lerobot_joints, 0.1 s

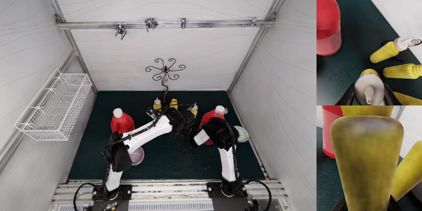R joints 30 123 43 71 -41 -24, 353 18 82, 33 94 -11, 90 -28 32, 49. L joints -60 112 112 -89 -50 -115, 298 51 242, 67 37 -65, 69 -63 35, 42. Camera -134 61 880, 64 -1 -76, -2 -100 0
{"right_j1.pos": 29.7, "right_j2.pos": 122.5, "right_j3.pos": 43.3, "right_j4.pos": 70.8, "right_j5.pos": -41.2, "right_j6.pos": -24.5, "right_grip.pos": 53, "left_j1.pos": -59.7, "left_j2.pos": 112.4, "left_j3.pos": 112.5, "left_j4.pos": -88.8, "left_j5.pos": -49.8, "left_j6.pos": -115.3, "left_grip.pos": 45}

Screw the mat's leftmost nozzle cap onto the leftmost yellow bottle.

{"right_j1.pos": 29.7, "right_j2.pos": 122.5, "right_j3.pos": 43.3, "right_j4.pos": 70.8, "right_j5.pos": -41.2, "right_j6.pos": -24.5, "right_grip.pos": 47, "left_j1.pos": -58.7, "left_j2.pos": 112.0, "left_j3.pos": 109.4, "left_j4.pos": -83.1, "left_j5.pos": -49.6, "left_j6.pos": -113.0, "left_grip.pos": 42}
